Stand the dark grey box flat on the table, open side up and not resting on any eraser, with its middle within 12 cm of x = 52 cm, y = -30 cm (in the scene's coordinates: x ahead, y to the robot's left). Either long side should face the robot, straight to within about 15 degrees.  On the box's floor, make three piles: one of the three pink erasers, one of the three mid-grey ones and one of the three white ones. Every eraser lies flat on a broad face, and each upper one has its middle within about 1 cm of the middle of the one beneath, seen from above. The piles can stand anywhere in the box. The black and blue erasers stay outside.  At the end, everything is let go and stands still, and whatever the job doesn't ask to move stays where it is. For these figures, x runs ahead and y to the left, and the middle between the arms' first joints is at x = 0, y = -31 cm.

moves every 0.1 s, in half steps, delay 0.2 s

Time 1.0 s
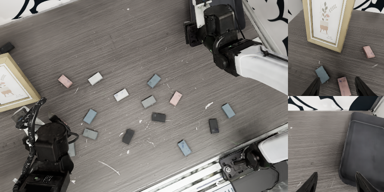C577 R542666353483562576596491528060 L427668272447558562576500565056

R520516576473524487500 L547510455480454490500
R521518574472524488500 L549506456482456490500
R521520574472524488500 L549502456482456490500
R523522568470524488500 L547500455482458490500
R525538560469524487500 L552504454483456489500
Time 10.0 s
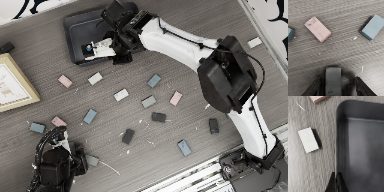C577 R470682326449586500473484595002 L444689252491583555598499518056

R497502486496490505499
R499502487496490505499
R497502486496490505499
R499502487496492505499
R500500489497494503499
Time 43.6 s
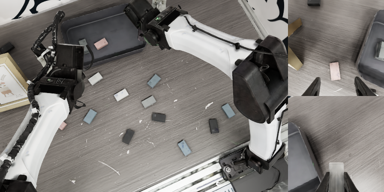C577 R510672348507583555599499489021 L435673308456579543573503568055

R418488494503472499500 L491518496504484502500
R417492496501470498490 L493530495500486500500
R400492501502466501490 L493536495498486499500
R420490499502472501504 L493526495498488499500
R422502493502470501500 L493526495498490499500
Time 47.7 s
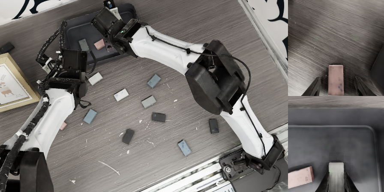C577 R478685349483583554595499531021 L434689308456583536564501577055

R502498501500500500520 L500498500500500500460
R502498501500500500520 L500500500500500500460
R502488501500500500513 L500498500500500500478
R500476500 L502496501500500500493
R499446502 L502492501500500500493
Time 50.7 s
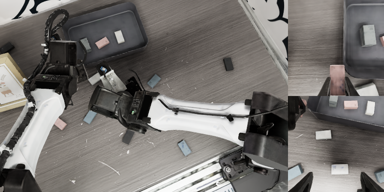C577 R479673295470580553586497552076 L441677315478585549594505534021

R496562509507498509500 L549464568515552495490
R497560507507498505500 L555476571513558495490
R501550507506498502500 L556480567513560495490
R500524506505498504500 L559480566513562495490
R501508507505498504500 L560478564513564495490
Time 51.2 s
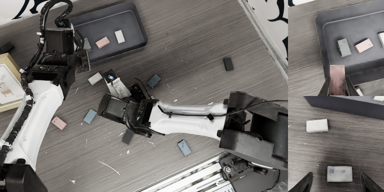C577 R480686295468578554586499552076 L448673325494582557600502508021

R505502504 L561480562513564495490
R509504504 L561486556511566494490
R512506503 L561496552509566495490
R514508504 L559502544507564494490
R512506503 L547500526507550494490
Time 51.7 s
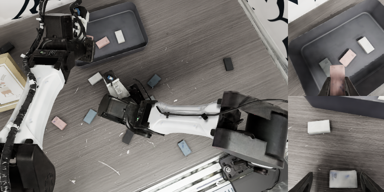C577 R479687296466576555585501552076 L456674337515580559597501475021

R507500503 L537506509505546493490
R501496503 L527508503506544492490
R501494503 L524506510508542490490
R501494503 L520500509508534490490
R501496503 L522498505508524492490
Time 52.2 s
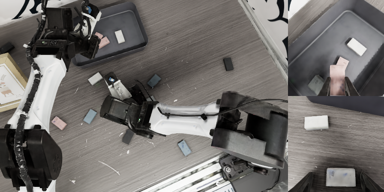C577 R480688295466577555585499553076 L461679341530579552587499450021

R499496502 L524492504508518492490
R499496502 L523490507509514493490
R499496502 L523494507509512493490
R500496500 L520500509508510492490
R500496500 L521506507508510492490
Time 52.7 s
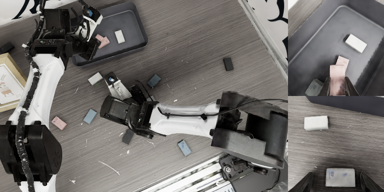C577 R480688295466577555585499553076 L461682341535579550582499443021

R500496500 L521502507508510492490
L521500507508510492490
L521494507508510492490
R500496500 L521494507508508492490
L521494507506508492490
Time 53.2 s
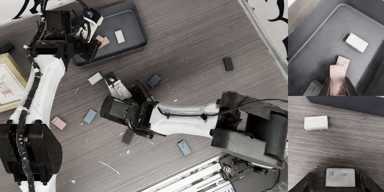C577 R480688295466577555585499553076 L461683341535579550582499443021

L521494507506508492490
L517490505506508492490
L513490505506506496490
L509492504503504497490
L506496502
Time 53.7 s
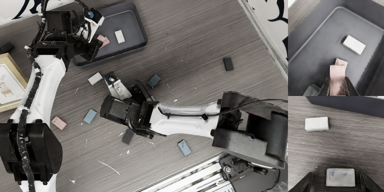C577 R480688295466576555585499553076 L462683342539577550581498441021

hold
hold
hold
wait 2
L497496501
hold
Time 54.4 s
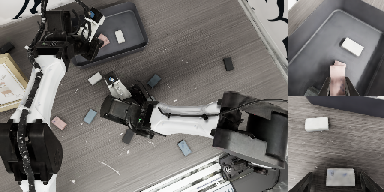C577 R480688295466576555585499553076 L463683342540576551580498440021

hold
hold
hold
hold
hold
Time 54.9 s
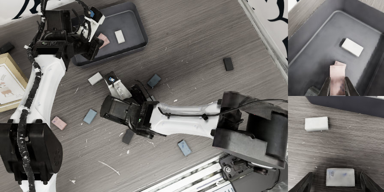C577 R480688295466576555585499553076 L463683342540576551580498440021

hold
L500498500502500501520
L500498500502500501520
L500488500503500499514
L497478501505500498500
L500450500511500494500
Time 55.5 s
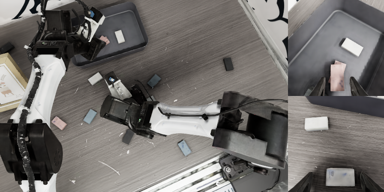C577 R480688295466576555585499553076 L463683342540576550580498440039

L502422501515500489500
L503390499515502489500
L500352504520504489500
L498342506519506491500
L494368474516510492500
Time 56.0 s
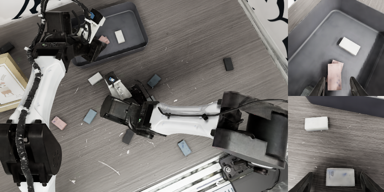C577 R480688295466576555585499553076 L464681341542575550579496439040

L491406438511514494500
L492440412506516496500
L493450414508516497500
L495452420512518496500
L496452422514518497500
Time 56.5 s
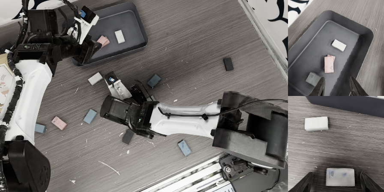C577 R480688295466576555585499553076 L462668332548573549575495435040

R500500500500500500460 L494458422514520497500
R500502500500500500460 L494466422514520497500
R500502500500500500477 L495474429514518497500
R500500500500500500493 L497504451512520498500
R498498499500500500493 L502528475510520502500
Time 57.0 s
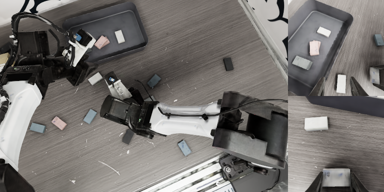C577 R480688295466576555585499553041 L461669315553573544569494427040

R500498500500500500493 L502534490508518501500
R500490500 L504554491500514504500
R500484500 L503576488492508508500
R497464501500496500490 L501572487491504507500
R495446502502494501490 L498558488492502508500
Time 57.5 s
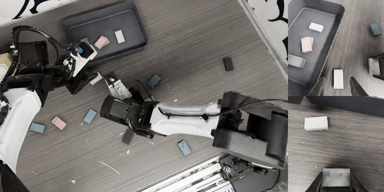C577 R480688295467577555585499553041 L460674312555573542561499421040

R494424510501482503490 L498534490495500507500
R490410518501470503490 L497520492
R489410537499458502490 L499514491
R486420548500452500490 L500514489
R485446561498446499490 L502512490
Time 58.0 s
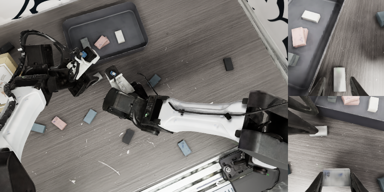C577 R483677298463576554582499558041 L459681312553575539561498421040

R484466565498444499490 L502514490
R484480565498440499490 L502512490
R479488565500438500490 L501508492
R477498566500438500490 L502504494
R479510565498438499490
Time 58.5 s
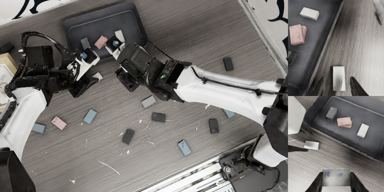C577 R485667315453576544567499574041 L459683311552576538561498421040

R482514564496436498490
R482512564497436501490
R483510562497436503490
R486512555497438503490
R487516527495450502490
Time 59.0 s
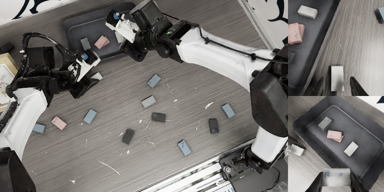C577 R486666334443577530545498589041 L459683310552576538561498421040

R487518516493454501490
R487522510491456501490
R484522517492458503490
R491522511492466503490
R497530503490470502490
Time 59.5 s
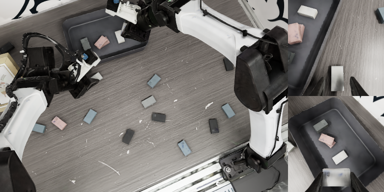C577 R486666345438577517524497597041 L459683310552576538561498421040

R492532494490470502490
R488532493492472503490
R490532494491474505490
R490528492491478505490
R489528491493482506490
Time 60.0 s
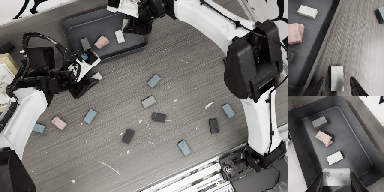C577 R486669349438578509511497599041 L459683310552576538561498421040

R489530489493486506490
R488530488493488506490
R488528488491490505490
R488528488491490505490
R488528488491490505490
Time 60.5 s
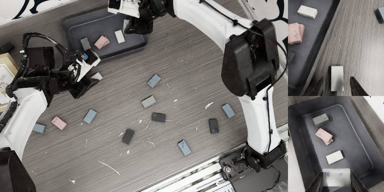C577 R487670350438578507507497600041 L459683310552576538561498421040

R488526488491490507490
R488524488491490507490
R489518491493492506490
R491504496498496506490
R494492500
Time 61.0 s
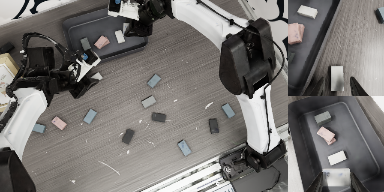C577 R486674348437578503504500600041 L459683310552576538561498421040

R495488502
R497490503
R498492504
R501492503
R501494503
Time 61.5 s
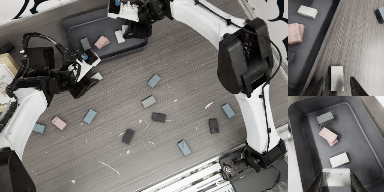C577 R485675348435576500503502600041 L459683310552576538561498421040

R501494503
R502494501
R502494501
R502494501
R502494501
R502494501
R502496501
R502496501
R502496501
R502496501
R500496500
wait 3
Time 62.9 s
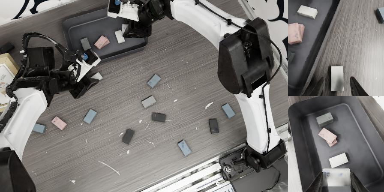C577 R485674348435576501503501600041 L459683310552576538561498421040

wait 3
R483506499 L501502503
R465508501 L501506503
R459520504 L501512503
R458536502 L501516503
R466564494492498494490 L502522501500498500500
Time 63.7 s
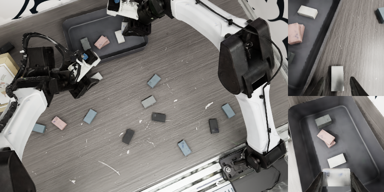C577 R484671350434575504504498600041 L459683310552576538561498421040

R478572491490500494490 L503520499
R485568494492500494490 L503522499
R490558494493500495490 L502520501
R490560494493500495490 L501522503
R490566492492498494490 L502524501
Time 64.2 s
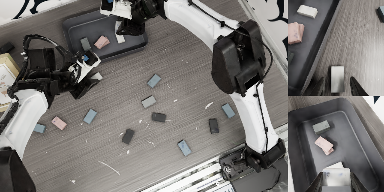C577 R480673350434575504504498600041 L459684310552576539561499421040

R492570488492498494490 L503526499
R492570488492498494490 L502530496494498500500
R492564488493498495490 L502536496494498500500
R492562488492498494490 L502534496494498500500
R493562486492498494490 L502534496492498499500
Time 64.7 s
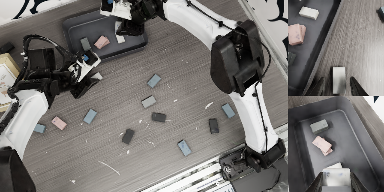C577 R479675351434575505504497600041 L459684311552575541561501421040

R494560484492498494490 L502534494492498499500
R494558484492498494490 L502532494492498499500
R494558484492498494490 L502532494492498499500
R495550485492498494490 L502534494492498499500
R498534490493500497490 L502530494492498499500
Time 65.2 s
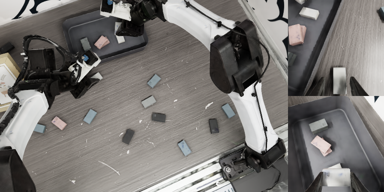C577 R479677351434575504504497600041 L459685311552575541561501421040

R501510498 L502522496494498500500
R501496503 L501508498
R501494503
R501492503
R501494503
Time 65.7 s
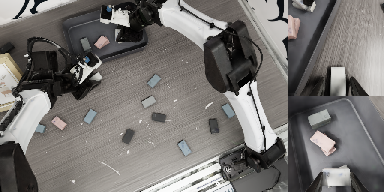C577 R478683349436577501503501600041 L460689310552576539562498421040

R501494503
R500494500
R500494500
R498494499
R500494500
R498494499
R500494500
R498494499
R500494500
R498496499
R500496500
R498496499
R498496499
R498494499502500501520 L500498500500500500473
R500494500502500501520 L500500500500500500473
R500484500500500500514 L500498500500500500486
R499470502 L500496500500500500493
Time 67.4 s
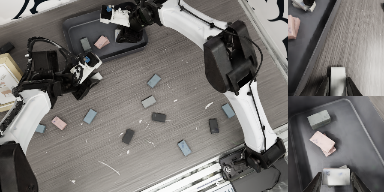C577 R478684349436577501503501600053 L460689310552576539562498421024

R499440502 L500490500500500500493
R498410504 L500484500500500500493
R497416503 L501484503
R509418480504494502500 L501470503
R520424457501490498500 L501456503
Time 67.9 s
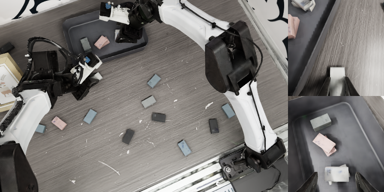C577 R478679349436577501503502600060 L460689310552577538562497421021

R525440452499488497500 L501452503
R530460439502484496489 L501436509507492499490
R535484426500480496489 L501422513510484498490
R542500411500476494494 L501410518512476496490
R523496440503480497500 L501428513510480498490
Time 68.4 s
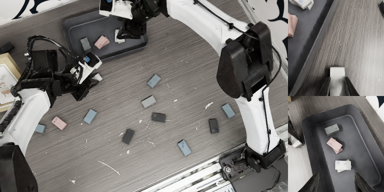C577 R482666343436577498500502600053 L460687309551578536563495422021

R518490441507478499500 L503440519510476498490
R518488436508478501500 L503448523508472497490
R530492417507476499500 L505444528508466497490
R518488441506480500500 L502446527510474498490
R517486444508478501500 L504444536514470497490
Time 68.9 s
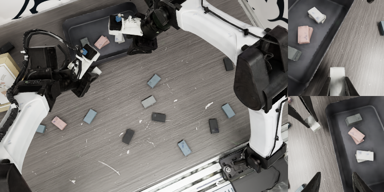C577 R490667328439579490490504599050 L461678311547577544573496431021

R522492438508478501500 L506448544514468497490
R535500417505476498500 L510446550514464497490
R522496438504480500500 L507450540514472497490
R518490441506478500500 L505450550516470498490
R525494435504478500500 L503448560519466497490
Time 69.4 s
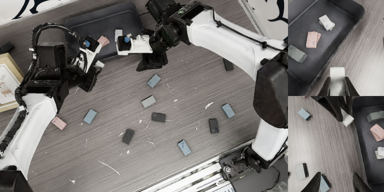C577 R496666315442580485479503598050 L464675315539576552583496444021

R537500416503476497500 L508448568520462498490
R525498435503480499500 L508454560519470497490
R524504438503478499500 L508468560516468498490
R528516434502478496500 L504482562513464499490
R537528418500476496500 L506490568513462499490
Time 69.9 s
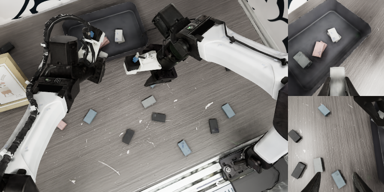C577 R501665303443580481469501595050 L468670321530573561591498458021

R527548435502474496500 L513492568513460499490
R514566462505472498500 L513490568514456497490
R504574484505474498500 L508486568514456497490
R502588490503478497500 L509486576516452498490
R502594490502484496500 L510490580516446498490
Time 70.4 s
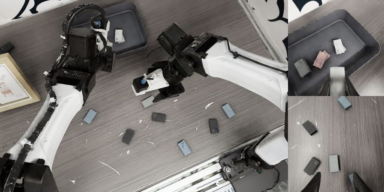C577 R506672292448581475458501591050 L472670330517572568597499476021

R502582490501488498500 L512500579515440500490
R498564495501492498500 L512510570513440501490
R497540497502494501500 L500512548507452503490
R499526497 L487522531506454502490
R503522493499494497500 L475528522505454504490
